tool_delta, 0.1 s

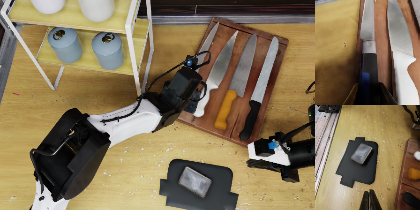R 198 730 203, -76 65 1, 2 0 100, 0. L 55 808 450, 29 69 66, 92 0 -39, 26. Camera 855, -3 90 44, 100 4 0

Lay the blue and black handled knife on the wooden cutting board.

R500500500500500500500 L489499508501500501474
